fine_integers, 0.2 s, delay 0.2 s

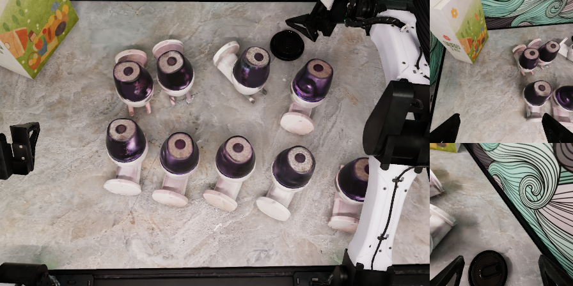R 603 -241 141, 50 69 -52, 85 -50 17, 87. L 233 280 304, 76 -8 -64, -11 -99 0, 93. Camera -1 -21 828, 37 -3 -93, -1 -100 2
60311,-24075,14096,-20719,-13258,-12954,8727,23275,27952,30367,28031,-1495,13063,9341

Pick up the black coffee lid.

done
